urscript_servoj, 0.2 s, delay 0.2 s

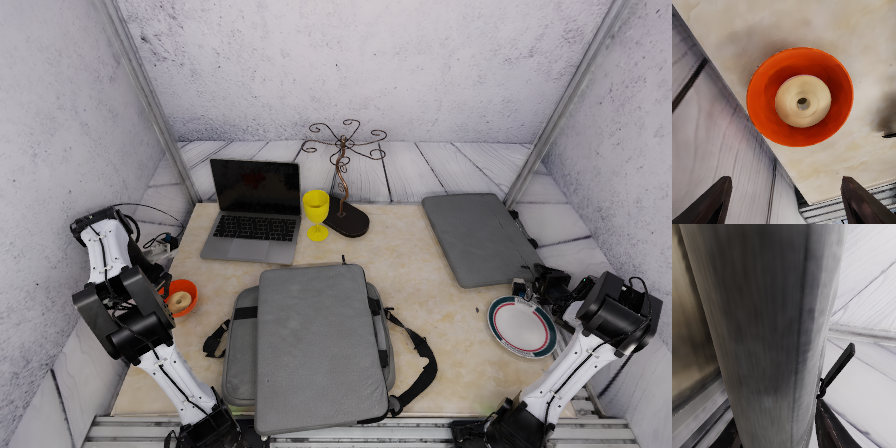R joints -44 128 57 42 -44 -111, 433 -559 25, 93 6 -36, 35 3 93, 40. L joints 35 114 104 -80 0 61, 304 527 139, -1 0 -100, -43 -90 0, 75. Camera -128 63 876, 66 0 -75, 0 -100 1
servoj([-0.7617, 2.2266, 0.9916, 0.7261, -0.7623, -1.9332]) # right
rq_move(141) # right
servoj([0.6186, 1.9890, 1.8107, -1.3979, -0.0064, 1.0664]) # left
rq_move(43) # left

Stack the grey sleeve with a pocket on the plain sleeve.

servoj([-0.7521, 2.1276, 1.0024, 0.6074, -0.7427, -1.9239]) # right
rq_move(255) # right
rq_move(41) # left
